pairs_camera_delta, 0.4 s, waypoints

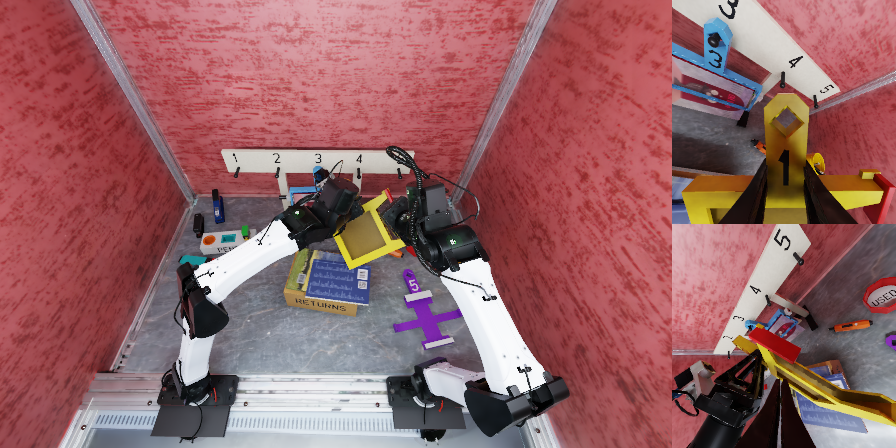R 133 -27 689, -23 -25 94, 63 69 34, 0. L 44 -59 766, 36 -32 88, 77 -42 -47, 34. Camera 881, 0 -63 -77

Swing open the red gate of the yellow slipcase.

R: position x=-2 y=-9 z=+7 rotation rx=+1.5 ry=+0.1 rz=-0.7 | L: position x=+3 y=-7 z=-5 rotation rx=+1.6 ry=+1.1 rz=-2.3 grip=-34
